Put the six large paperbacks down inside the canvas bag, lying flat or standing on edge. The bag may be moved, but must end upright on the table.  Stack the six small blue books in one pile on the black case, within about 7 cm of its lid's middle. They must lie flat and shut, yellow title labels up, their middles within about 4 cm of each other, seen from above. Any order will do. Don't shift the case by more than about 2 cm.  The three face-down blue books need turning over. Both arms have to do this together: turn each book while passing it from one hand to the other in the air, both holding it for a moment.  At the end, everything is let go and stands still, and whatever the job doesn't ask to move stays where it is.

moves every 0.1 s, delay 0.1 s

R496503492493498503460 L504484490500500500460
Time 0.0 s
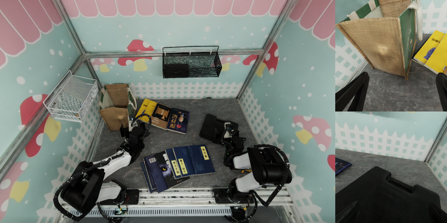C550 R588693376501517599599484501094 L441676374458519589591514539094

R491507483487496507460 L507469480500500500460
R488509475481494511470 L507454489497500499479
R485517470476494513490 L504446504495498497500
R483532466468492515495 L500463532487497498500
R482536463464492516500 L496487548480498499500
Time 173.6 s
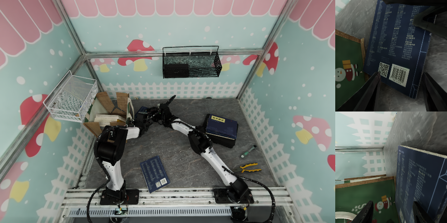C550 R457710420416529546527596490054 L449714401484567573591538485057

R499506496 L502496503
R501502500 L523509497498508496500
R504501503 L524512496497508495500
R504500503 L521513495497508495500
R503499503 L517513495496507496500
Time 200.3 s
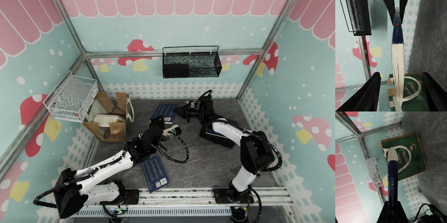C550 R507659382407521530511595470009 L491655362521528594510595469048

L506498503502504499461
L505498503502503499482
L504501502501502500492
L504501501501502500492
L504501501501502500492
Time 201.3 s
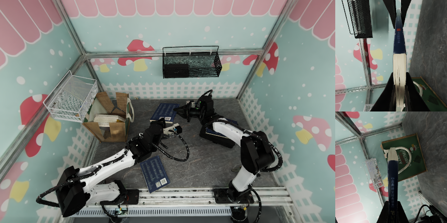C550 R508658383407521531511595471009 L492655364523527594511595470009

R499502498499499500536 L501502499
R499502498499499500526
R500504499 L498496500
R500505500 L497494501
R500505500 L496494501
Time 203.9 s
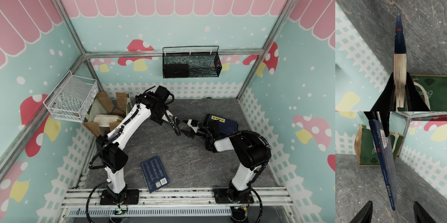C550 R518681372409504541539472588056 L491665373517592536457540419009

R503499508509504498500 L498502498
R504505507503504498500 L499501499
R504509506500503498500
R503510505498503499500
R502510503497502499500
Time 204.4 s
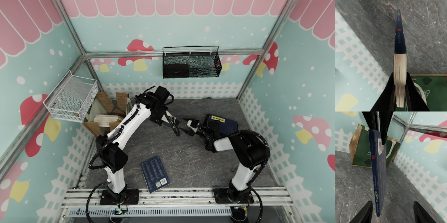C550 R519678373410499544540459582056 L491665372516593534457538418009

R502508502497501499500
R501505501
R501504500
R501504500
R501504500
R500503499
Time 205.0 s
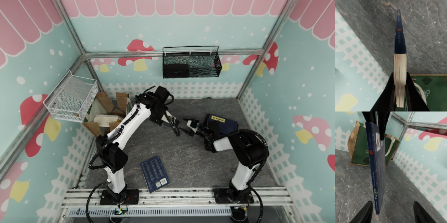C550 R519679374411500545541460582056 L491665372516593534457538418009

R500503499
R500502499
hold
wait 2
R491504494499502499500
R483507489498504498500
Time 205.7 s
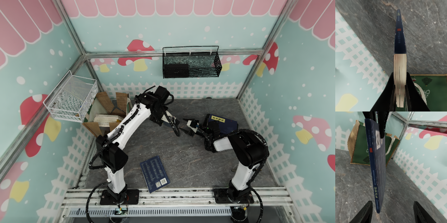C550 R519680374411501545541461582056 L491665372516593534457538418009

R477510487497505497500
R474509487497506497500
R479502499499506498500
R483499508500506499500
R484496514501505500500
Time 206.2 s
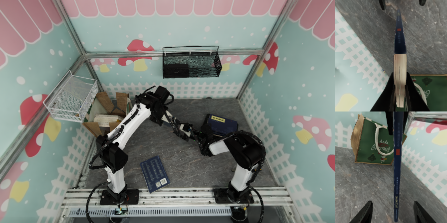C550 R510685369412507547542463583056 L491665372517593534457538418009

R481495517501504501500
R485496511501502501460
R491497505501501501460
R497496502501501501463
R498495501501501501483
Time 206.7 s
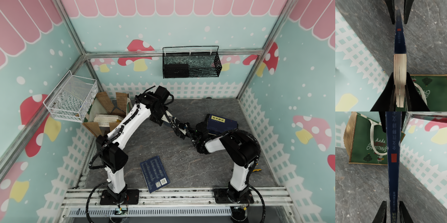C550 R505685374414507550544463582013 L491665372517593534457538418009

R497495501501501501492
R497495501501501501492
R498495501501501501492
R498495501
R498495501
R498495501
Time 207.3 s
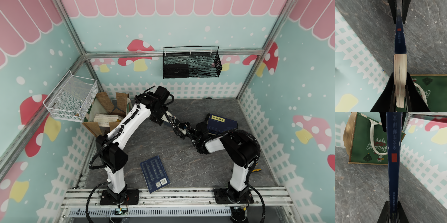C550 R505685374414507550544462581009 L491665372517593534457538418009

R499495501
R499496501 L501501500500499500538
R499496501 L501501500500499500538
R500495501 L500501499500500500527
R501494501 L499503496
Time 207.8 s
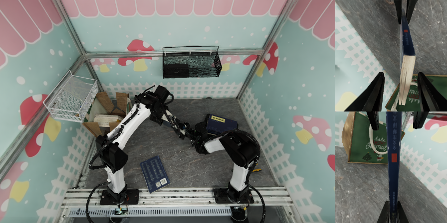C550 R504686374414508551545463581009 L491665374517592536459540418045

R501493500 L498504496
R500494499 L498503495
R507494494 L494487489
R515494490501499502492 L491469482
R534491480491503509492 L490471467496490499524
R550486470482507515492 L490484455494478498524
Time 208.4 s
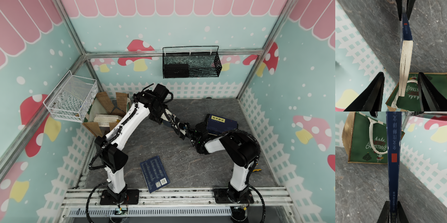C550 R505686374414508551545463581009 L490662372517592536459540418046

R553476477475514528492 L490514441489464497514
R548468490472520538492 L491526437488455496500
R541469506469525545492 L491530441490448494500
R541474516466530548492 L492529447492444493500
R542473522466533550492 L492530450493442492500
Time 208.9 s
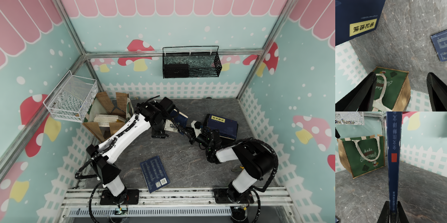C550 R522681367423503564564504577009 L490664352508595531491532406070

R543473523466535551492 L493529451494441492500
R544477522465535551492 L493529451495441492500
R544483522463535551492 L494528450495441492500
R551491520466538550492 L494529449495440492500
R559501514468540548492 L494530448495440492500
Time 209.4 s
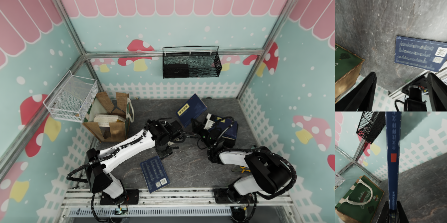C550 R537669377459499591560575528009 L490679328494598521557521420070

R568518503474541541492 L496531447494440491500
R574528495479541535492 L497531446493440491500
R576532488486540528492 L498531445493439491500
R579533483490540523492 L499531444492439491500
R579535479492539519492 L499532444492439491500
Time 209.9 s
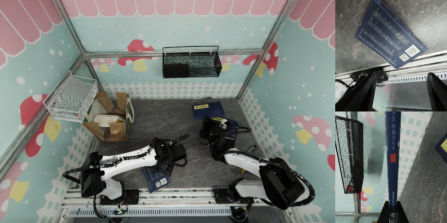C550 R559670378500513599517598487009 L489693307491599509596511473070

R577532477494538518492 L500532445491440491500
R555523481496528512492 L501537455492448492500
R534516485497517506492 L502542464493456494500
R516512489497509501492 L502545479496469496500
R510510491496505499492 L504545489498480497500
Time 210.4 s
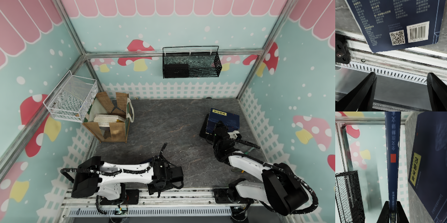C550 R579677375531520593491598481009 L488708289497600498595503530070

R508509492496503497492 L504530496499489498500
R508509492496503497492 L503517498499494499500
R506507494497502497492 L501505498499497499500
R504506496497501497492 L497503498
R502503498 L492503498499499503500
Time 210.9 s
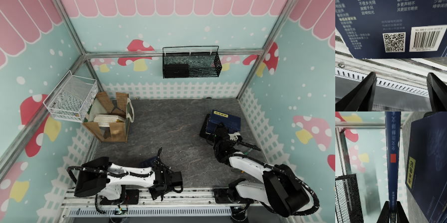C550 R581679373534522592491598480009 L491717288502600497591499543070

L490503498499500504500
L490503498499500504500
L492502498500500504500
L493501499
L495501499
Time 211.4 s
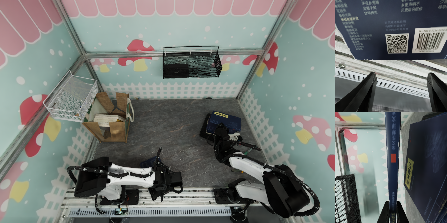C550 R581679372534523591492597478009 L490717287502600497590500543070

L497501500
hold
hold
hold
hold
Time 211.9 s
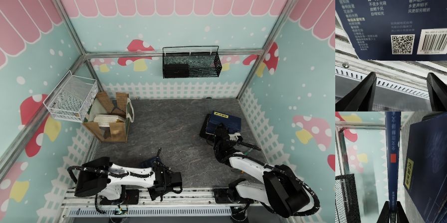C550 R581679372534523591493597478009 L489718287499600496590502543070

hold
R500509501 L501507499500502499500
R500517502501498501492 L502514497500503499500
R499523503501497501492 L500514504500503499500
R498524505501496501492 L500509512500503498500
R497515506503496502492 L499502521500503496500
R496507507505497503492 L496500526500504496500
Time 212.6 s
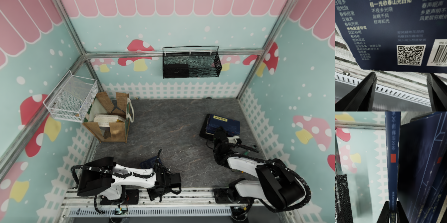C550 R582688372534525591494597476009 L487721288497600496591505542070

R496508504503497502532 L491499530501505497500
R495508502501498501532 L487498534501505497500
R493507492500498501524 L485498536502506498500
R490506483 L483498537502507498500
R489498474499499501520 L483498537503508499500
